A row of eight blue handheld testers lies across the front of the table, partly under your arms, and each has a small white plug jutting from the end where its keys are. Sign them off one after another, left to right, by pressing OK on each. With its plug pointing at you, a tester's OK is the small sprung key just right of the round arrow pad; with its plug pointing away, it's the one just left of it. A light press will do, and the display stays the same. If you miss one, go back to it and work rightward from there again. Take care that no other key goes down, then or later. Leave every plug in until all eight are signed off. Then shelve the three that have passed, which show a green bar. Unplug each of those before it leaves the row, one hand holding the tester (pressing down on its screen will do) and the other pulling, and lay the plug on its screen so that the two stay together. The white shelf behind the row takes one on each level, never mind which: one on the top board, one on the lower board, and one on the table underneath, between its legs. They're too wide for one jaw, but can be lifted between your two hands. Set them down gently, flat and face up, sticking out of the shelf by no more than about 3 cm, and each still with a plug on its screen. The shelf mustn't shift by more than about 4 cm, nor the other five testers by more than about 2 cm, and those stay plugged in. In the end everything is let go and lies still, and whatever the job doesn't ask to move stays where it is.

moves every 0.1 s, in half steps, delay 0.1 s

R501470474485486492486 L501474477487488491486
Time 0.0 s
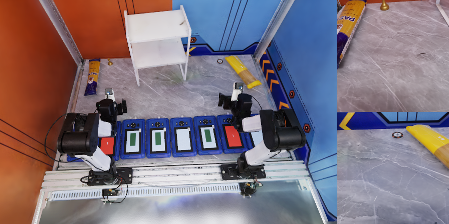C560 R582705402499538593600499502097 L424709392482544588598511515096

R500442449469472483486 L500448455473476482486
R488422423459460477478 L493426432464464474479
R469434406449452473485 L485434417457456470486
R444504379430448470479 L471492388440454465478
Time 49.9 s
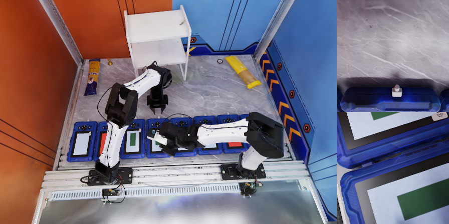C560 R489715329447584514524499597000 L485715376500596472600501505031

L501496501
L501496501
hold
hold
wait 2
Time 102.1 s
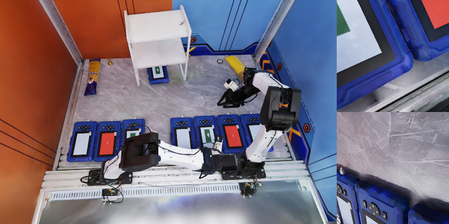C560 R567708383440580498580560506040 L555718317535585539591479463000

R497484516497498521500 L477542514505494510500
R497486519497498521500 L477542514504494511500
R497486519498498520500 L477542514504494511500
R494488513498498517500 L477540514504494511500
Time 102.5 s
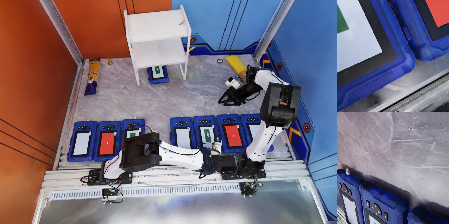C560 R568707386435576497576565506040 L555719317535585539591479463000

R491486508498498514500 L477536514503494508500
R490488505498498511500 L478532513503494508500
R492490503498500511500 L477532511505494510500
R493490505499500510500 L478528513505494510500
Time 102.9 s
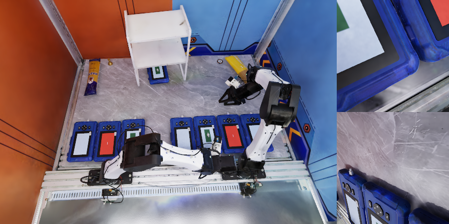C560 R568706386434575496574566506040 L555720318535585539591479463000

R493492505499500510500 L478528513505494510500
R493494505499500507500 L479526511502496510500
R496494504 L482520508502496507500
R497496500 L490510505
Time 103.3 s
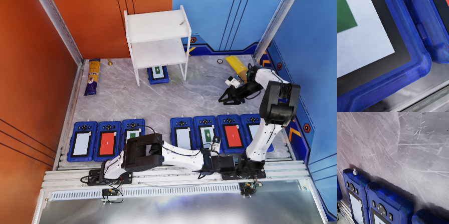C560 R568705387431572496572569506040 L553723319532586541592483465000

L494502500
hold
hold
hold
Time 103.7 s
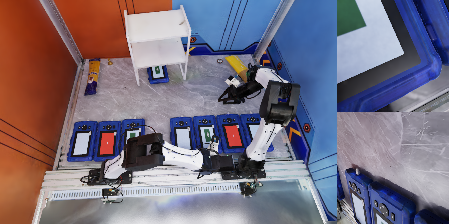C560 R567705387430572496571570506040 L552724319531586541592483466000

hold
hold
hold
hold
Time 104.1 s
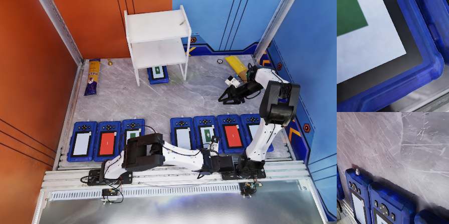C560 R567705387430572496571570506040 L552724319530586541593484466000

L503504508
L504508517
L503510521
L503508524501498499500
L503506527
L503506527
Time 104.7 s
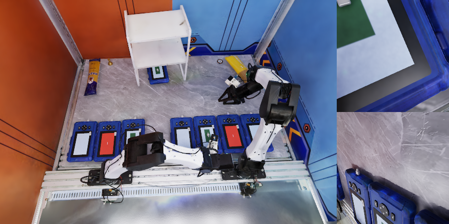C560 R567705387430572496571570506040 L551725322529586542593484467000

L500504554504500498500
L498504584
L495504608506498500500
L493502619506498500500
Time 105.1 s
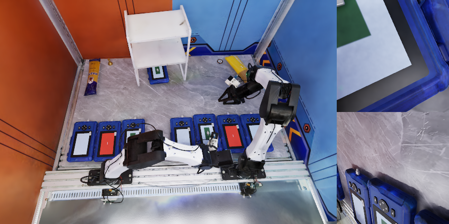C560 R567705387430572496571570506040 L551725329530586541593484467000

L497500588506500500500
L499500579506504500500
L502500582504506498500
L504498571504504498500
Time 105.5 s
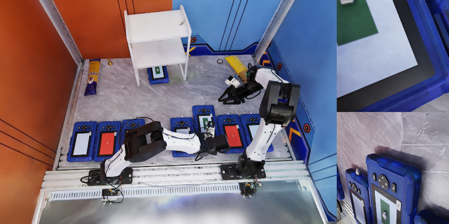C560 R567705387430572496571570506040 L550725340530586541593484467000

L504498589
L503498593504502498500
L505498576
L501500578
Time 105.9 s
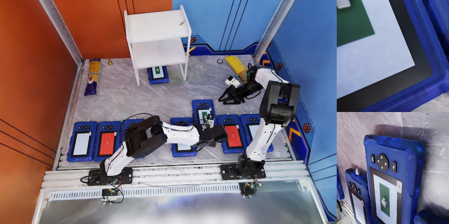C560 R567705387431572496572570506040 L550725351530586541593484467000

L501500571504504498500
L504498571503506497500
L502500561
L502500555
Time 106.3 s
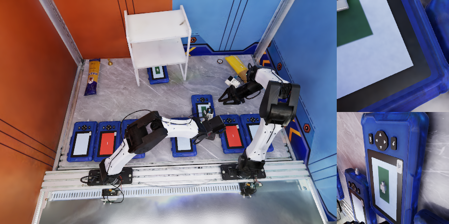C560 R567705387431572495572569506040 L550725358530586541592484465000

L503500548
L504500546501502499500
L501500547
L500500548
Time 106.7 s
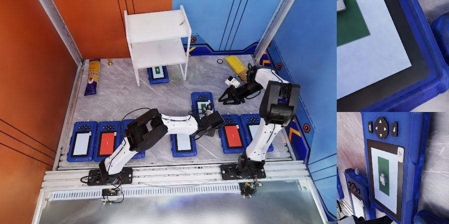C560 R567705387431572496572569506040 L550725361531586540592483464000

L498500541501502499500
L497496540
L497492540
L498494538
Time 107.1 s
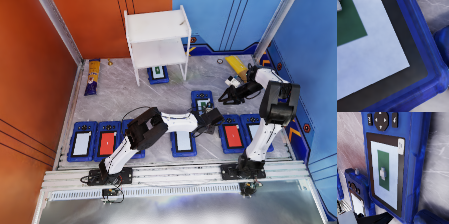C560 R567705387431572496572569506040 L550725363532587538591483463000

L498494536
L499494534
L499492531
L499494531
L499494531
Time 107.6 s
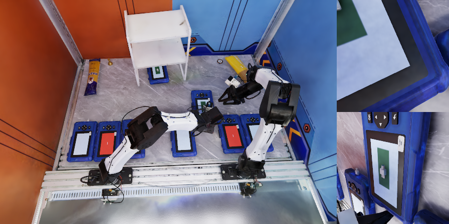C560 R567705387431572496572569506040 L550726364532587537591483462000

L500492530
L503494521
L504494511
L506494502
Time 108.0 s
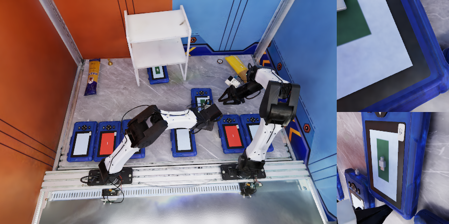C560 R567705387431572496572569506040 L549725368531587538592483463000

L507494501
L507494501
L506494502
L506494500
L506494500
L504496498
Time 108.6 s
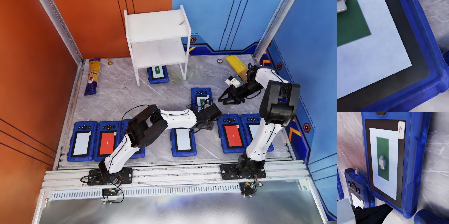C560 R567705387431572496572569506040 L549725368531586539592483463000

L504496498
L503496497
L503498497
L503498497
L503498497
L503498497
L503498497
L503498497
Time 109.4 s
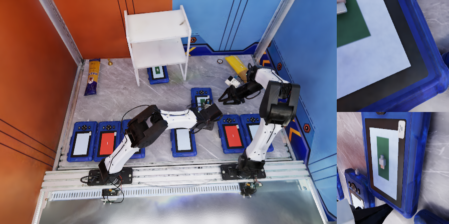C560 R567705387431572496572569506040 L550725369532586540592483463000

L501498496
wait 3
L499490492499504501500
L499482486499508501500
L497454482494506498500
L493426481488502492500
L485404484476498482514
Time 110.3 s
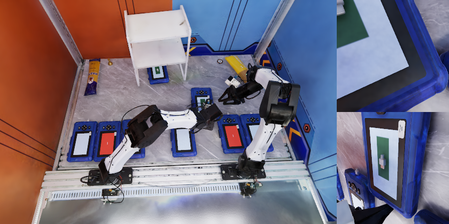C560 R567705387431572496572569506040 L550724368532586540591484463000

L478388489466496472506
R494512500 L458412508457492467511
R490524499 L443446519450492466505
R484534500500502500500 L432482520447494466518
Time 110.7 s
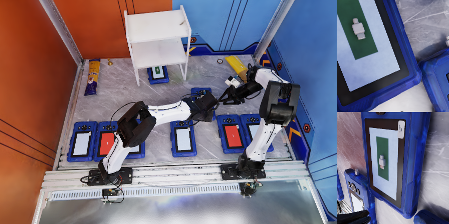C560 R567706387431572496572569505040 L545708374544584532589465471012

R480538501 L428506511443496468512
R478538504 L441512509445498465518
R478536507 L456502514448500459512
R485526508 L483508519449500455511
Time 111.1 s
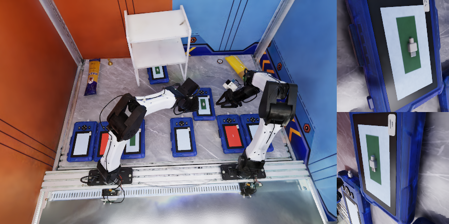C560 R565712385431572496572569505040 L532712383553583518585448488035

R489516509 L501524523448500456505
R493510507 L514532502458504469500
R493508505 L519526482468508479500
R493508502 L517504469478508486500
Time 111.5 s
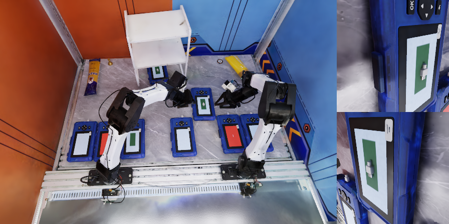C560 R564713386431573497572569505040 L529717390564576508577436501040

R494508500 L517488472487508488500
R494508500 L514492475487508491500
R496506499 L511494475488508492500
R496506499 L509496478490506494500
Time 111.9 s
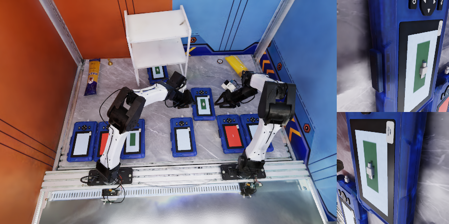C560 R564713387431573498573569506040 L531716388567574505574432502040

R496506499 L505500483491504498500
R499506499 L501502487494502500500
L499504492
L498504496
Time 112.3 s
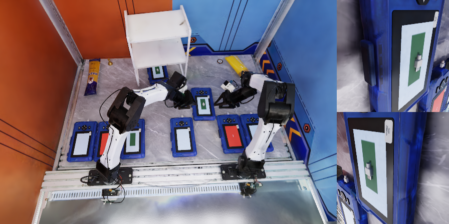C560 R564714386431572496572569505040 L532715386569573501573431503040

hold
hold
hold
hold
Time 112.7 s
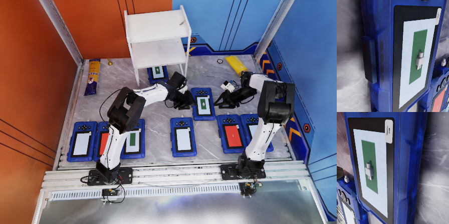C560 R564714386431572497572569505040 L532716386568573501573432503040

R496518496 L503522497
R488536492 L505542494
R488536492 L505542494
R487536499 L504554496
R491532508 L503554500
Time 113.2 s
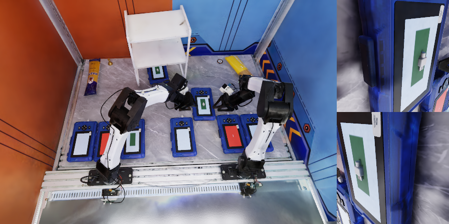C560 R562719385431572495572570504040 L533719385569573500573431502040

R493524507 L500542503
R493518505 L500536500
R493512505 L500530500
R489508504 L504526501
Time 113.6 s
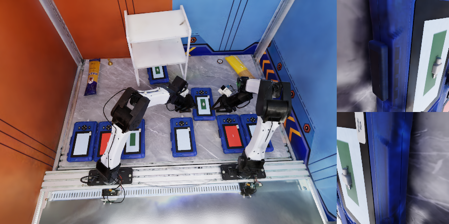C560 R561722385431572497572569505040 L534722385569572501572431502040

R486506501 L506526500
R483504498500500503500 L510520501501498501500
R482502500 L513514503503500500500
R482500500 L516506506505500497500
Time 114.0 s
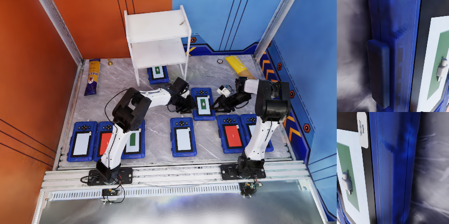C560 R559723385430572496571570505040 L535724384569573500573431503040

R486498501500500503500 L515504508
R487496499 L515500508504500496500
R483494498500500506500 L520496507507502493500
R483494498500498506500 L520494507507502493500
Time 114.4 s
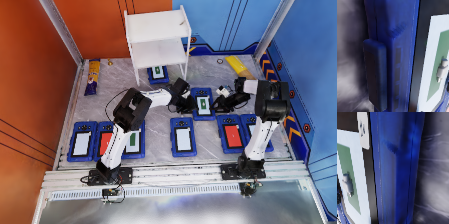C560 R559723385430571496571570504040 L536724384569572500572431503040

R483494498500498506500 L520494507507502493500
R483494498502498507500 L520494507507502493500
R483494498500498506500 L520494507507502493500
R483494498500498506500 L520494507507502493500
R483494498502498507500 L520494507508502494500
R483494498502498507500 L520494507508502494500
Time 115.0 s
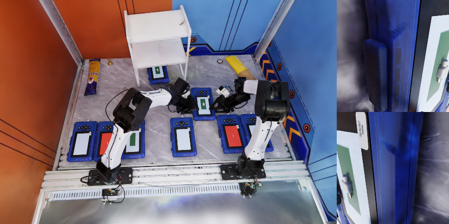C560 R559723385430571497571570503040 L536724384569572500572431503040

R483494498502498507500 L520494507508502494500
R483494498502498507500 L520494507508504494500
R484494497502496507500 L520494507508504494500
R484494497502496507500 L520494507508504494500
R484494497502496507500 L519494506509504492500
R483492498502496507500 L520494507509504492500
R484494497502496504500 L519494506509504492500
R480480498501496508500 L527472508511504488500
R475466502501496511500 L535448512512506484500
R475450504498496511500 L533432514509506484500
R475432507492496512500 L532416518503506484500
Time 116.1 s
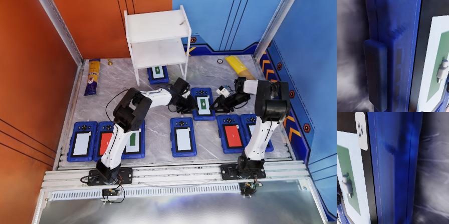C560 R559723385430571496571570503041 L536724384568573499573432504041

R477416511488498511500 L532402521502508483500
R477408511485498511500 L532394521497508482500
R477422501484498512500 L532408512497510482500
R477438490482498511500 L533424499497512482500
